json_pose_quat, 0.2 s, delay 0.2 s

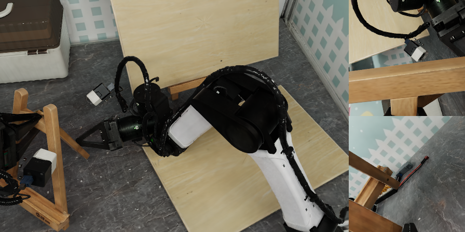R 311 124 93, -6 99 -9, 68 -2 -74, 0. L 247 172 265, 66 -63 -42, -31 28 -91, 18. Camera -118 -2 728, 58 -12 -81, -20 -98 0
{"right": {"position": [0.311, 0.124, 0.093], "rotation": [0.637, -0.679, -0.289, -0.224], "gripper": 0.000}, "left": {"position": [0.247, 0.172, 0.265], "rotation": [0.209, -0.334, 0.772, -0.498], "gripper": 0.018}}

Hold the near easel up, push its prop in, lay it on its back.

{"right": {"position": [0.303, 0.124, 0.087], "rotation": [0.637, -0.681, -0.288, -0.218]}, "left": {"gripper": 0.000}}
